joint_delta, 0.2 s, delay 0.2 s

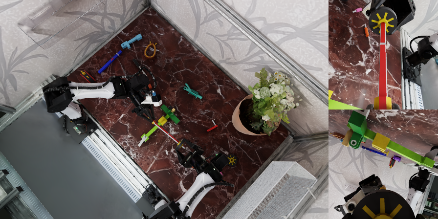R joints -5 92 59 -59 -64 67, 272 -176 151, 6 90 -44, -94 -9 -32, 59. L joints -25 94 53 -7 65 2, 258 13 161, -14 -94 -31, -75 -10 65, 16. Camera 179 -152 1166, 15 15 -98, 71 -70 0

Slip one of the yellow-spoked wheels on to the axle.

R528482482561493568459 L500500500501499500484
